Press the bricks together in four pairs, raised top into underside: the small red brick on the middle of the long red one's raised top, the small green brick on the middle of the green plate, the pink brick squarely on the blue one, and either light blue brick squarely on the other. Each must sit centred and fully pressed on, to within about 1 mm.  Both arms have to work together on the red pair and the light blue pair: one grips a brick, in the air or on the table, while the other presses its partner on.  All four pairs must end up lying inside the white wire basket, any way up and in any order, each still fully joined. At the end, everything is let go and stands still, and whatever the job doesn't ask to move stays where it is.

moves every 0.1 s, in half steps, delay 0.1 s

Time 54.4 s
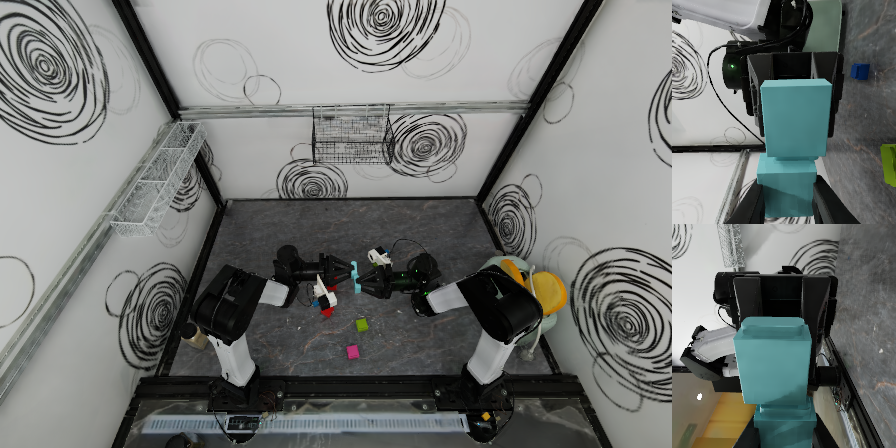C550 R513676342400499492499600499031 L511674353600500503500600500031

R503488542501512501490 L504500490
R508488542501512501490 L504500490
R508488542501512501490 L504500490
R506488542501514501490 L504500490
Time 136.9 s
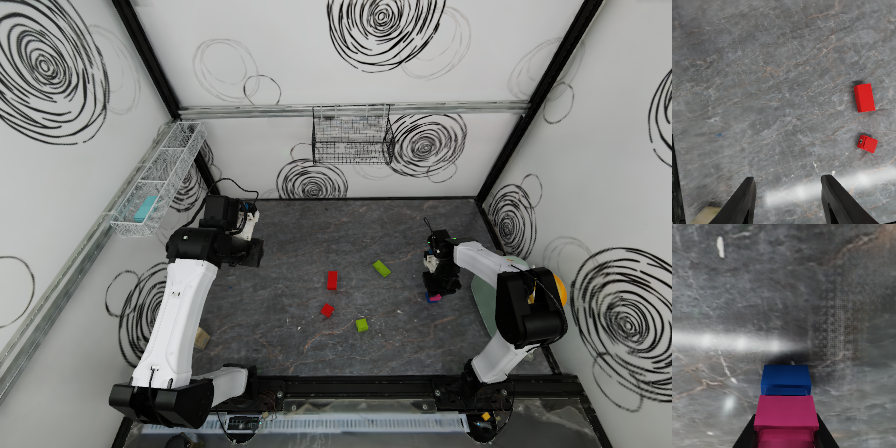C550 R579710349501600495600499510031 L444650351508587549599500483044

R501512507499504499490
R503512508500490500490
R500514506499494499490
R499516504497502500490
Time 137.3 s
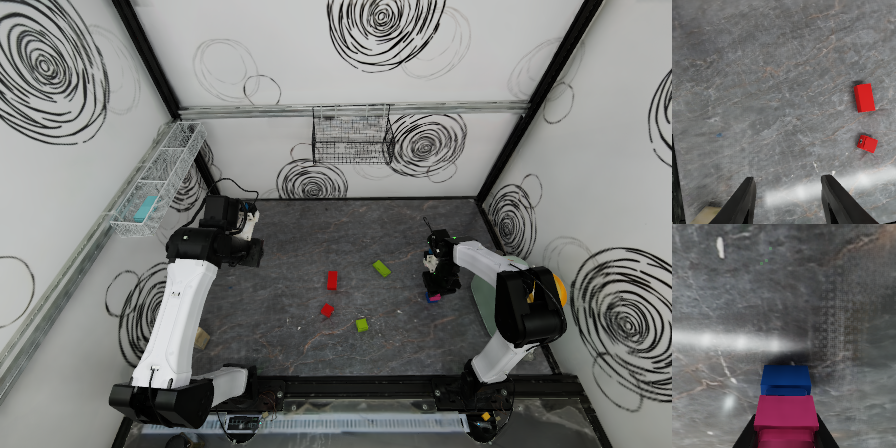C550 R579710349501600495599499511031 L444650351508587549599500483044

R497520503496506499490
R497522500496506499490
R499524499494504500490
R500528497493504499490
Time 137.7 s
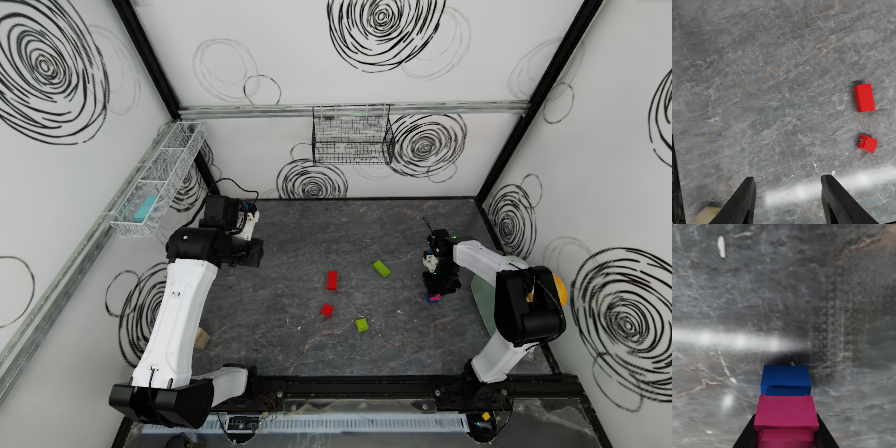C550 R579710349501600494599499510031 L444650351508587549599500483044

R500528497493504499490
R500528494493504499490
R500528494496504499490
R500528494496504499490
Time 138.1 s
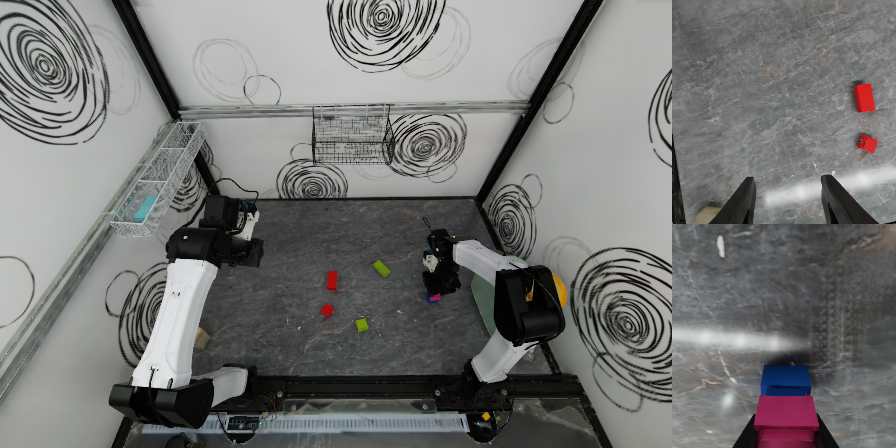C550 R579710349501600494599499510031 L444650351508587549599500483044

R500528494496504499490
R500528494494504500490
R500528494494504500490
R500528494496504499490
R500528494496504499490
R500528494496504499490
R500528494494504500490
R500528494494504500490
R500528494496504499490
R500528494496504499490
R500528494496504499490
R500520494493512499490
R500512494490520499490
R497512497490508499490
R496512499490492499490
R499514501493502499490
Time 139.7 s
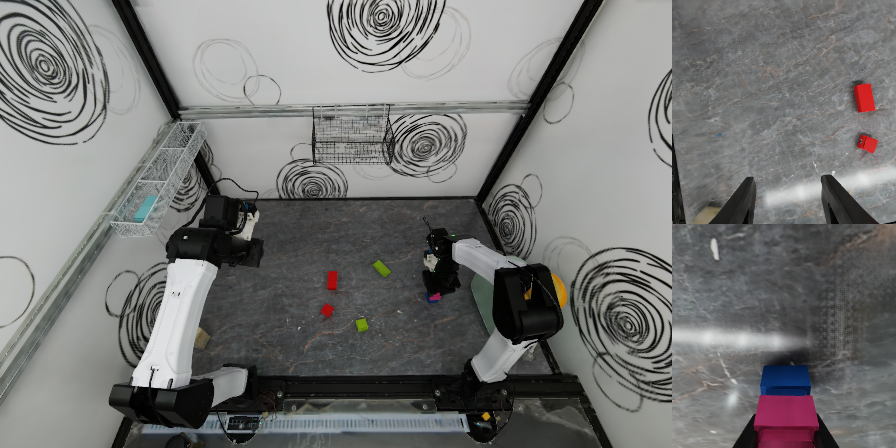C550 R579710349502600491600499507031 L444650351508587549599500483044

R500514503496514499490
R501514504497504500490
R503514506497490500490
R500514508497500500490
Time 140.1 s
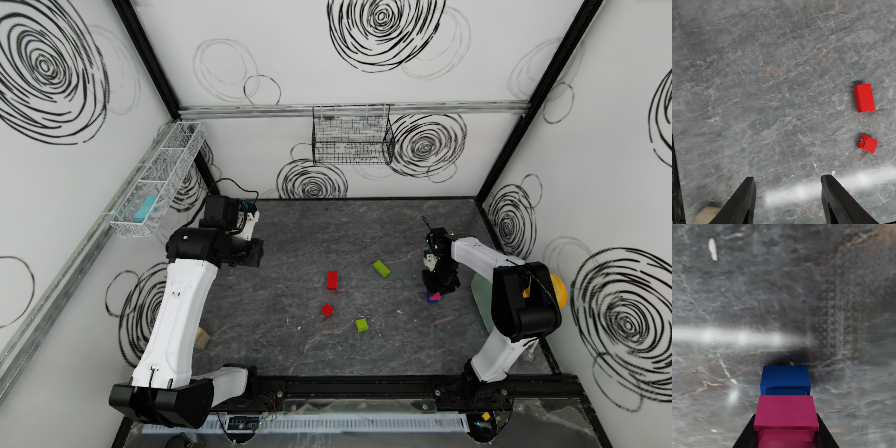C550 R579710349502600490600499507031 L444650351508587549599500483044

R497514508497514500490
R496514507499506499490
R493514507499492499490
R497514508500500500490
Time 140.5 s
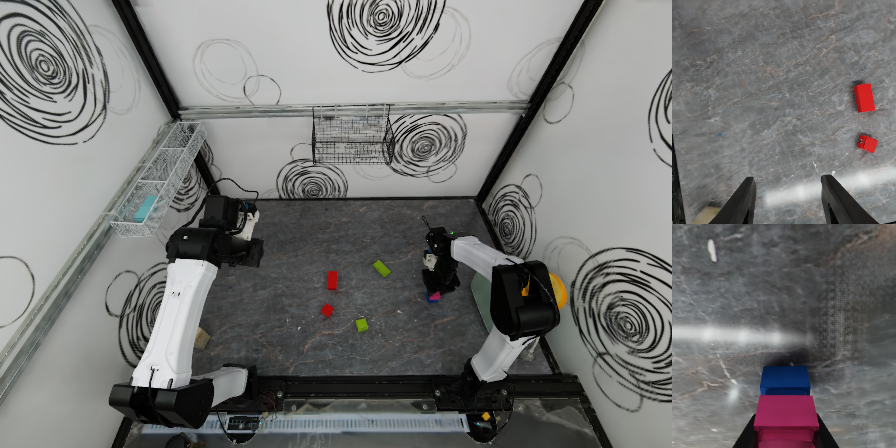C550 R579710349502599489600499507031 L444650351508587549599500483044

R499514510500514500490
R503510511500504500490
R501506513500490500490
R500506514500500500490
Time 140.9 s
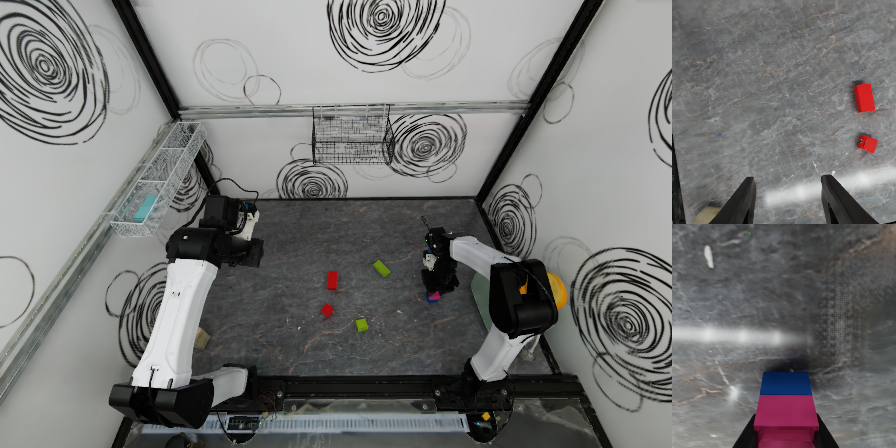C550 R579711350502599489600499507031 L444650351508587549599500483044

R497506514503514500490
R494508511501510499490
R493510510500502500490
R497512508
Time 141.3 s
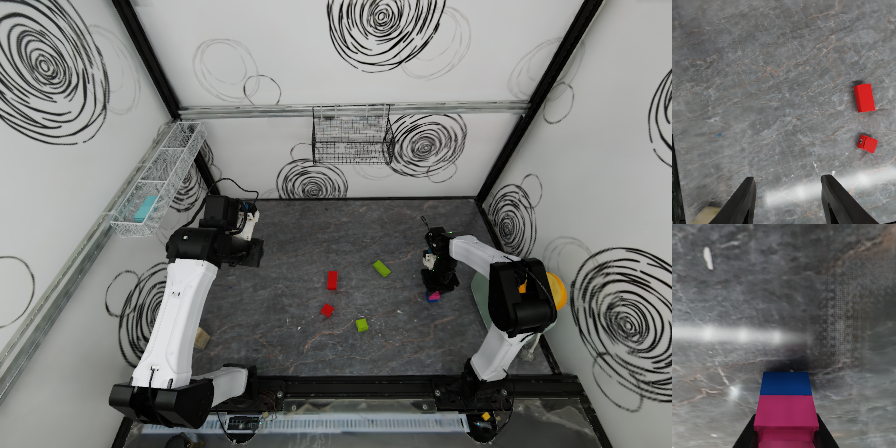C550 R579711350502599488600499506031 L444650351508587549599500483044

R501516507
R500518503497500500490
R499522501
R499522499
R499522499
R499522499
R499522499
R499522499
R499522499
R499522499
R499522499
R499522499
R499522499
R499522499
R499522499
R499522499
R499522499
R499522499
R499526499
R500532497
R500530497500500500490
R500530497506500500490
R500530497499500504490
R500530500493500507490
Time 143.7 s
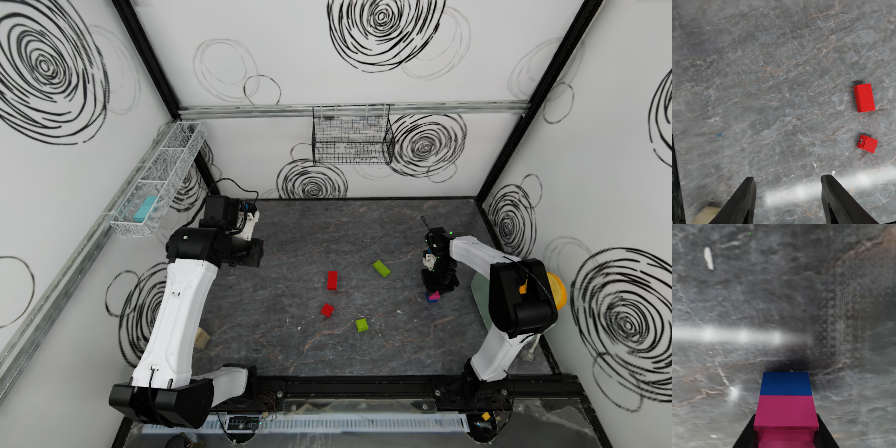C550 R579711350502600490600499506031 L444650351508587549599500483044

R499530499486500503490
R499530499483500494490
R500530497492500492490
R500532497501500490490
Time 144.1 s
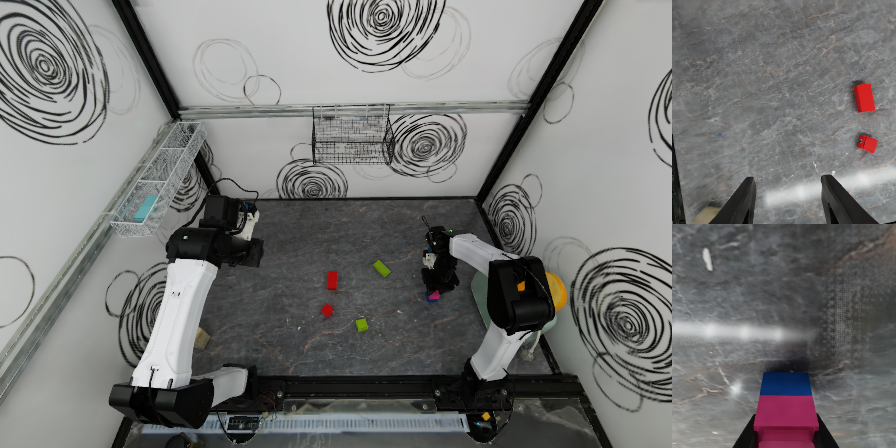C550 R579711350501599485600500506031 L444650351508587549599500483044

R501532496506500494490
R501532496506502500490
R503532497500502500490
R501530499496502499490
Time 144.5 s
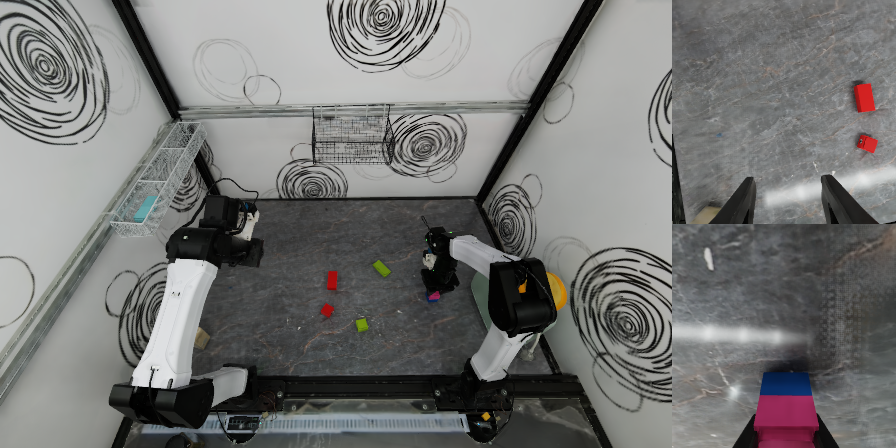C550 R579711350501599489600499506031 L444650351508587549599500483044

R500530497
R500530497
R500530497
R500530497
R500530497
R500530497
R500530497
R500530497
R500530497
R499530499
R500530497
R500530497
R500530497
R500532497
R500532497
R500532497500500500490
R500532497504500501490
R500532497499500504490
R500532500492500506490
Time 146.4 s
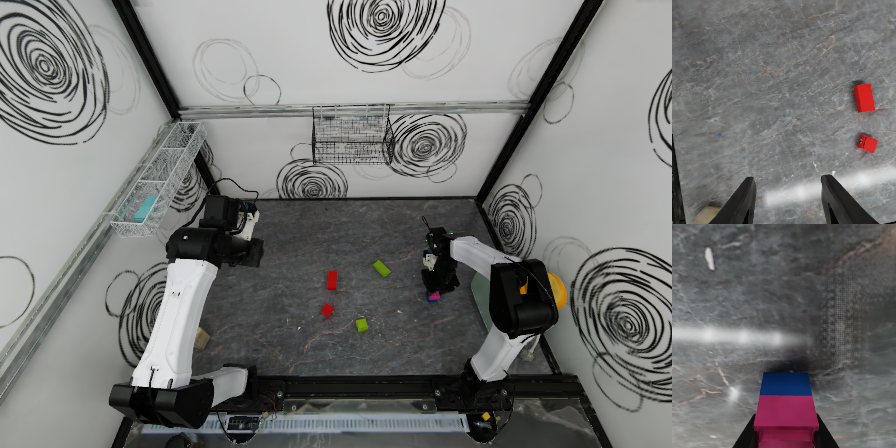C550 R579711350501600491600500507031 L444650351508587549599500483044

R500532500484500501490
R500532500483500494490
R500532497492500492490
R500532497503502489490
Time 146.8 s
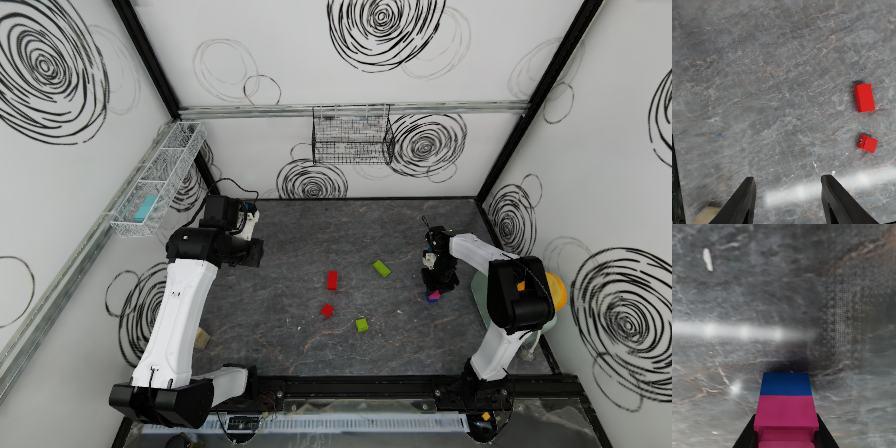C550 R579711351501599485600500507031 L444650351508587549599500483044

R501532496506502494490
R503532497506502500490
R503532497500502500490
R501532499496502499490
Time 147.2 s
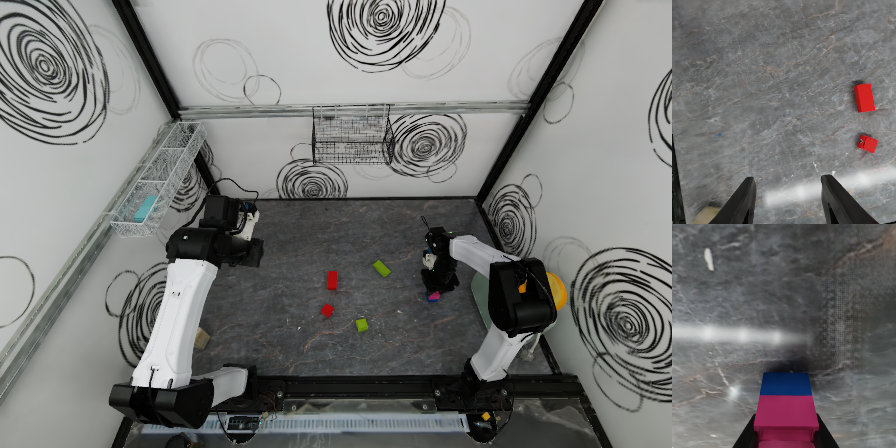C550 R579711350502599489600499507031 L444650351508587549599500483044

R500532497
R500532497
R500532497
R500532497
R500532497
R500532497
R500532497
R500532497
R500532497
R500532497
R500532497
R500532497
R500532497
R500532497
R500532500
R500532497500500500490
R500532497506500500490
R500534497500502503490
R500532500493502507490
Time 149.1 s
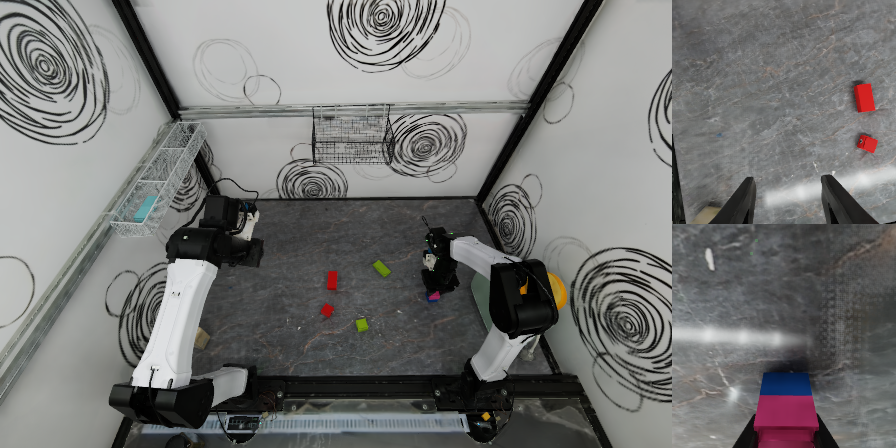C550 R579711350501600491600499507031 L444650351508587549599500483044

R500532500486500503490
R500532500483500494490
R499532499492500492490
R500534497500500489490
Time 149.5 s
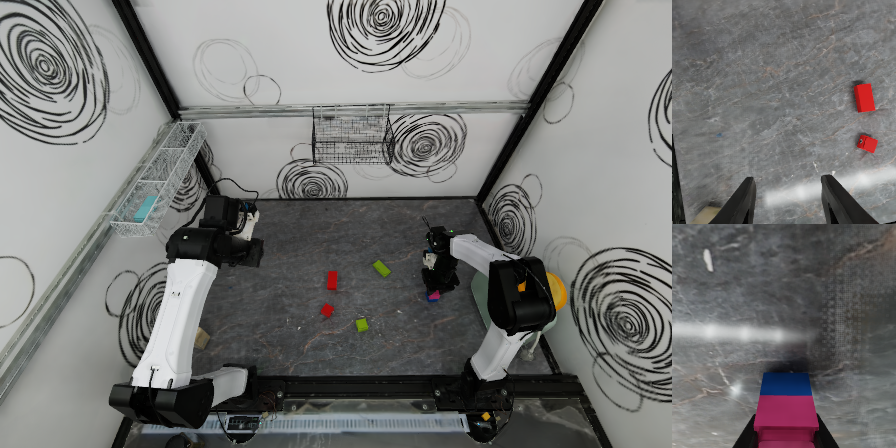C550 R579711351501599486600500506031 L444650351508587549599500483044

R503534497504502493490
R503534497506502500490
R503534497500502500490
R501534499
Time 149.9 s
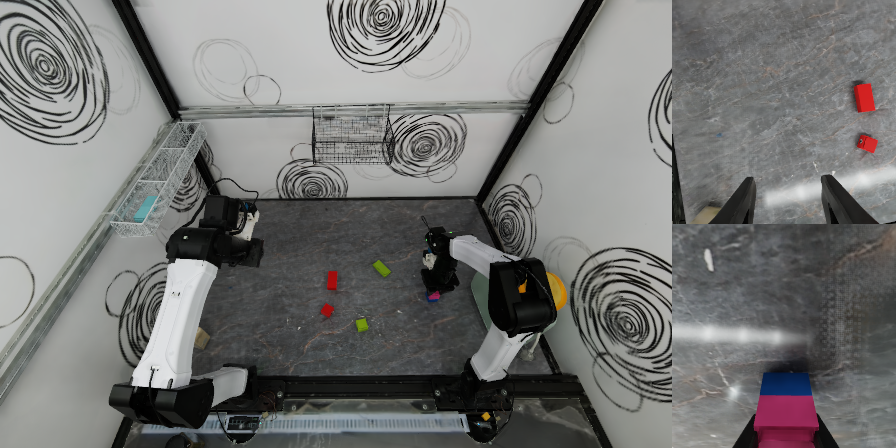C550 R579711350501599489600499507031 L444650351508587549599500483044

R500532497
R500532497
R500532497
R500532497
R500532497
R500532497
R500532497
R500532497
R500532497
R500532497
R500532497
R500532497
R500532497
R500532497500502500490
R500532497504502499490
R500532497508502500490
R500532497511500500490
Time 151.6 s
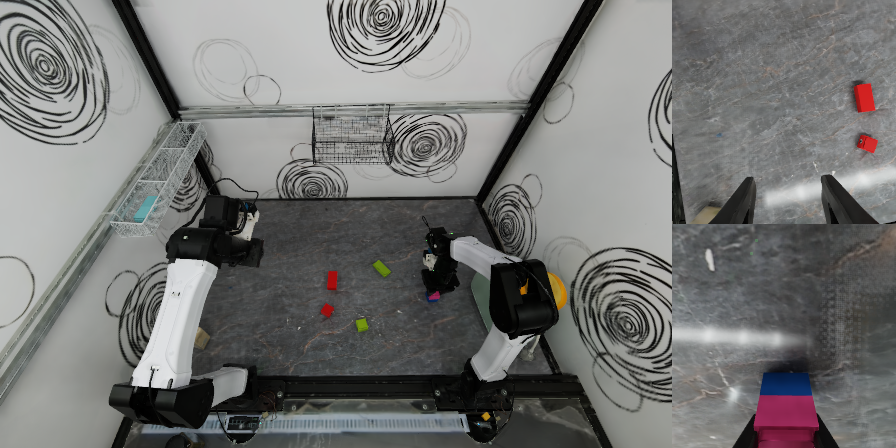C550 R579711350501600492600499507031 L444650351508587549599500483044

R500532500514500500490
R500532500514500500490
R500532500510502499490
R501530499507502499490
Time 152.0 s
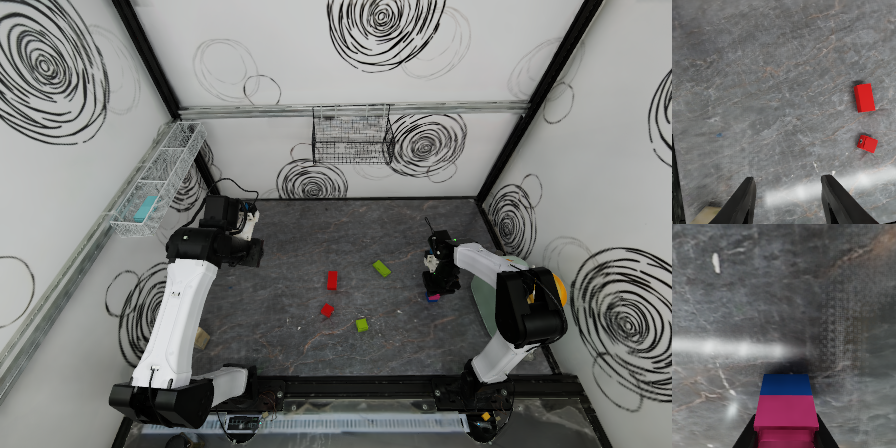C550 R579711350500600500600500507031 L444650351508587549599500483044

R501530499
R501530499
R500530500
R500530500496502496490
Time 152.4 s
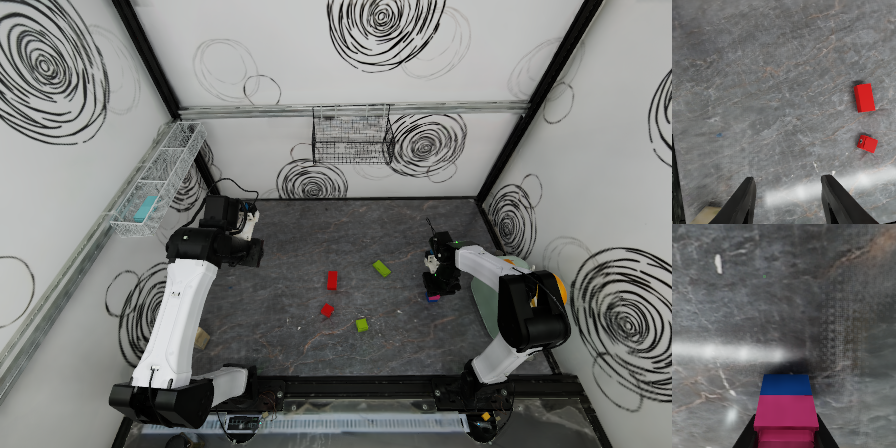C550 R579711350500600501600500507031 L444650351508587549599500483044

R501530499
R503530500
R503530500
R503530500
R503530500
R503530500
R503530500
R503530500
R503530500
R503530500
R503530500
R503530500
R503530500
R501508499
R501484499
R483452489497494497490
R466420483499488499490
R441426469500484500490
R425440456503484500490
R428464451500488500490
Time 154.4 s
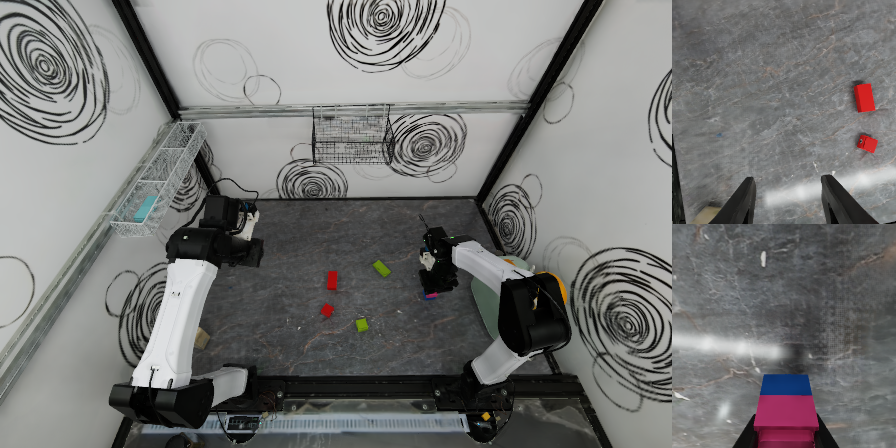C550 R572703348501600501599499516031 L444650351508587549599500483044

R429478449499492501490
R429486449499494501490
R432488449500496500490
R429488449501496501490
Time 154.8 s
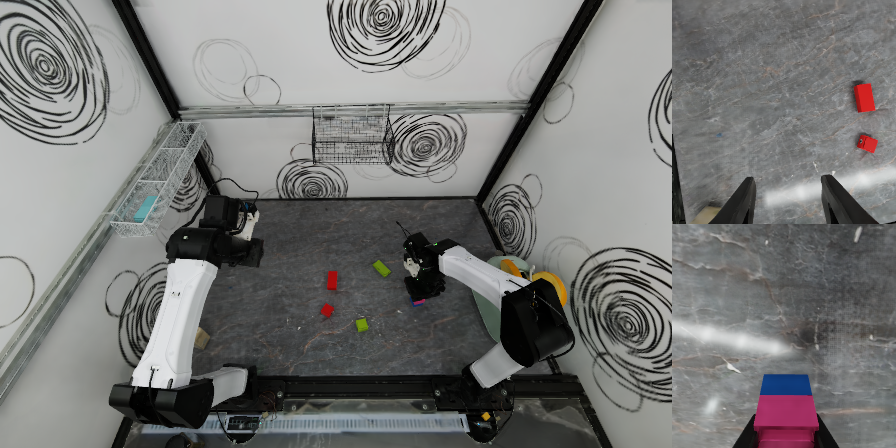C550 R560702341501600500597499525031 L444650351508587549599500483044

R429490449501496501490
R434490453501496501490
R438500458501496501490
R446508463501498501490
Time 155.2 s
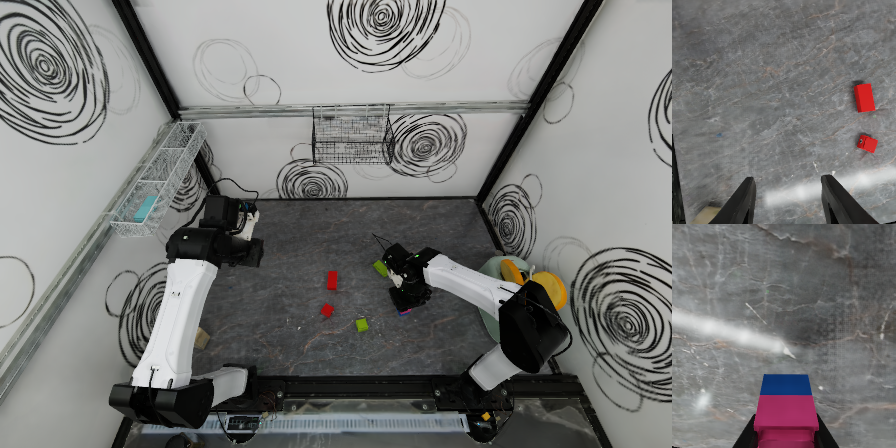C550 R549702333501600500595499532031 L444650351508587549599500483044

R455512472501498501490
R467524482
R479528487499500501490
R483528492
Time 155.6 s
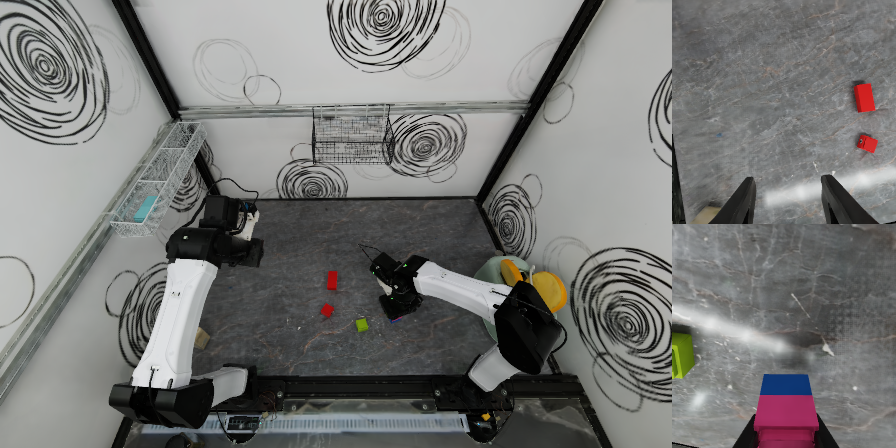C550 R543705330502600500594498535031 L444650351508587549599500483044

R483524492500500503490
R482516493
R484516493501498504490
R486516494
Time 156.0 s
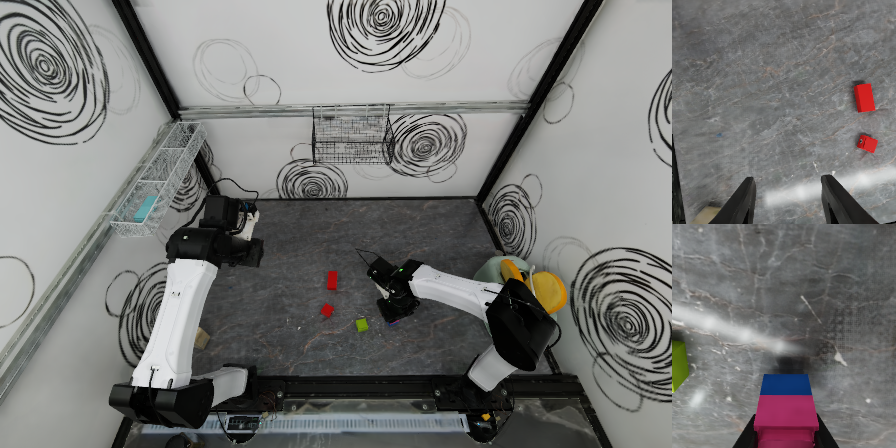C550 R542708330501600501593499536031 L444650351508587549599500483044

R487518490
R486516492499498501490
R487510493
R490506493
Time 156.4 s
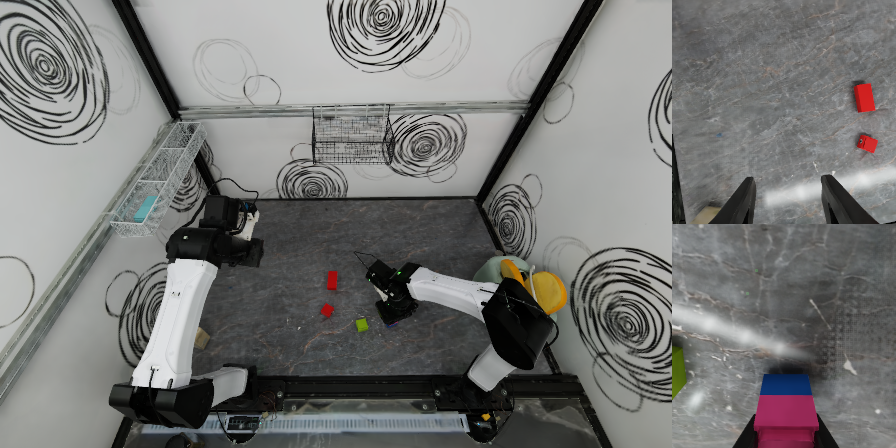C550 R541711329501600501593498537031 L444650351508587549599500483044

R492502494
R493500493
R493500493
R494500492
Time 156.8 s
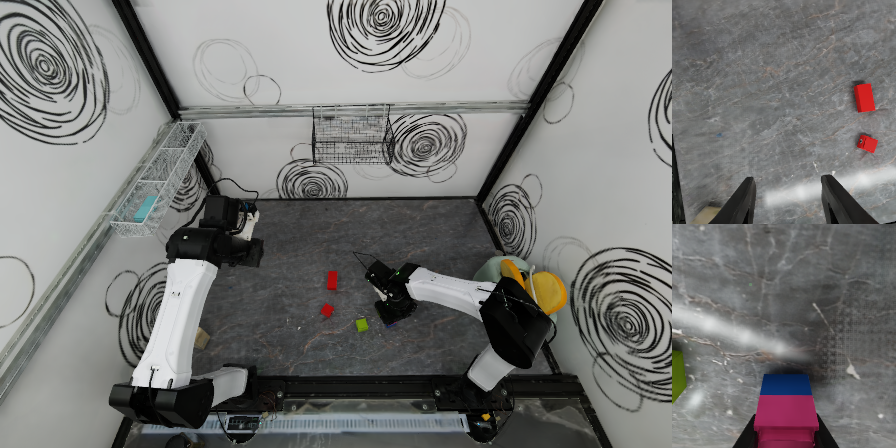C550 R541711329501600501593499537031 L444650351508587549599500483044

R494500492
R497500494
hold
hold
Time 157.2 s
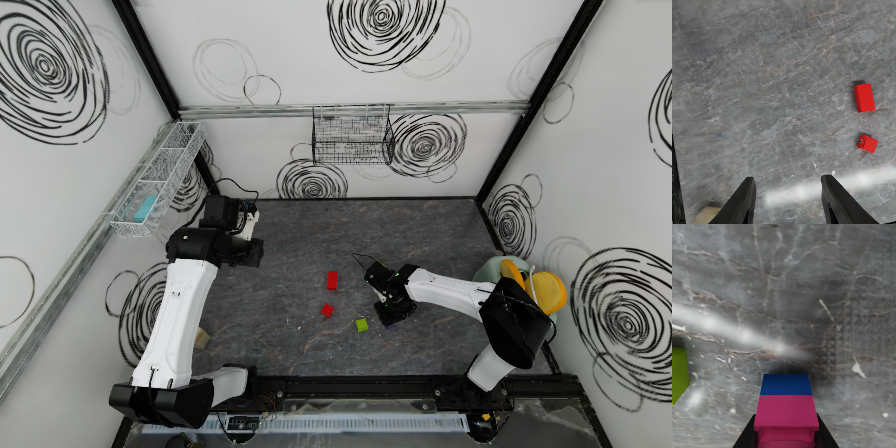C550 R541711329501600501593499537031 L444650351508587549599500483044

hold
hold
R500498500501500501520 L520512494496498496500
R499498501501500501520 L541524490492496492500
R499498501501500501518 L564536484487492487500
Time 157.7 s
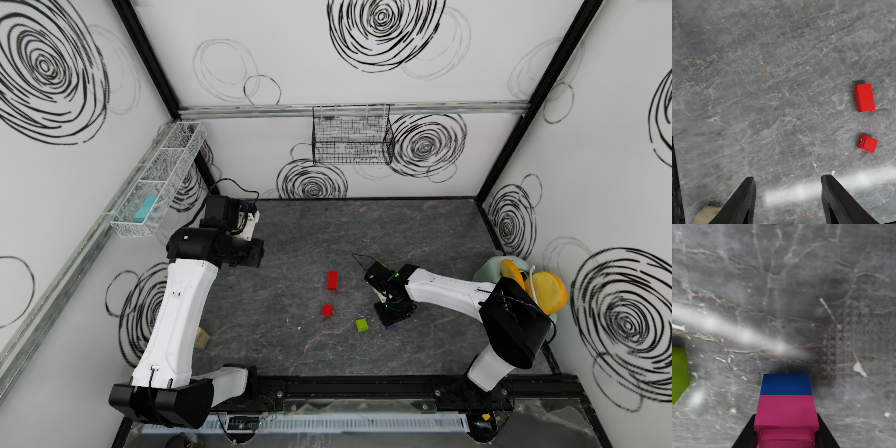C550 R541712328501600500593499536049 L446651350509588547598499483044

R499496501 L574538483484488484500
L571538486484484484500
R499480501 L569538487484480484500
R499464501 L569544490482478487500
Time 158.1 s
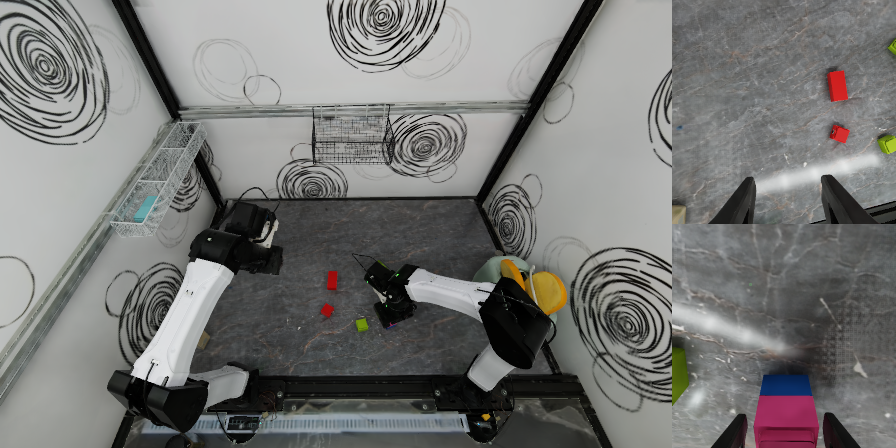C550 R541711329501600500593499536049 L459657346515590540598491484044

R499450501 L571546492482478487500
R504430510504500504500 L571546492482476490500
R514418517507502507500 L572546490482476490500
R524412518508504508500 L572546490482476493500
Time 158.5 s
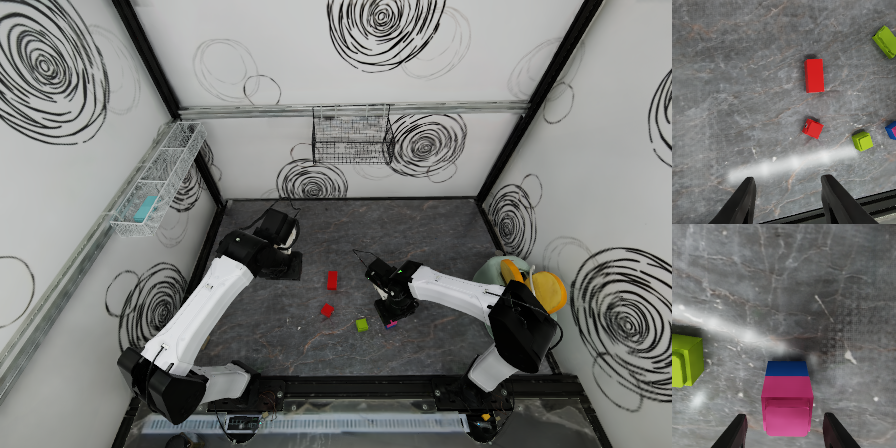C550 R540704329498600503593501536049 L472663343518593532598484490044

R540428531511506511500 L572548490482476493505
R548448540516506513500 L571548489482476496505
R554466545518506516500 L571546489482476496500
R552476544521504516500 L571546489482476499500
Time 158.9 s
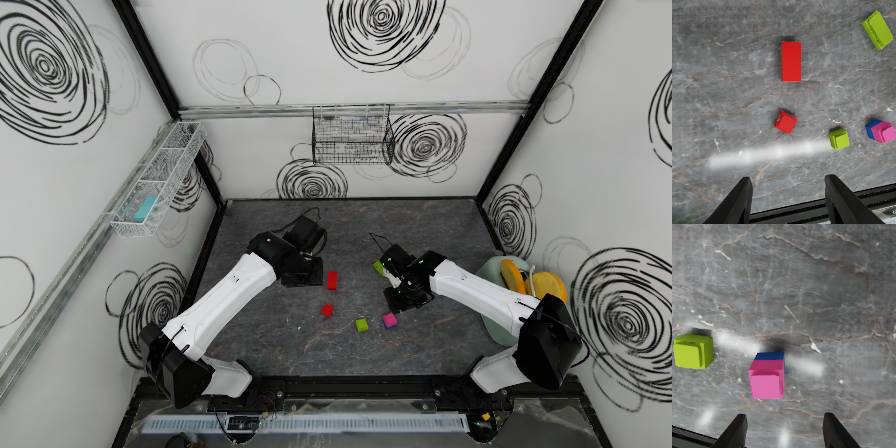C550 R547694334492599511595505530049 L485670340519595524598481498048

R550480547524502516500 L571546489483476500500
R542478554528502517500 L574542489483478500500
R541476558531502514500 L576536492486478500500
R540474559534502514500 L578532493486476500500
